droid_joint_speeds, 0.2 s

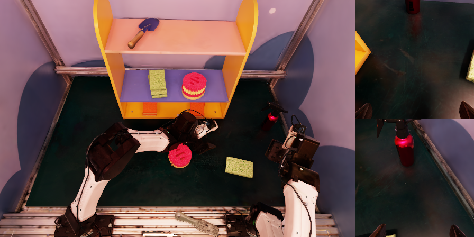R joints -24 46 34 -31 -1 0, 241 -416 164, 68 -30 -67, -41 -91 -1, 71. L joints -48 126 78 17 20 16, 342 -164 69, 26 -82 -51, -96 -27 -6, 94. Camera -104 -4 857, 57 -2 -82, 0 -100 3

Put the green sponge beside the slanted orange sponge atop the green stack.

[0.00, 0.00, 0.00, 0.00, 0.00, 0.00, 0.28, -0.08, 0.09, 0.18, -0.16, 0.35, 0.17, 0.04]
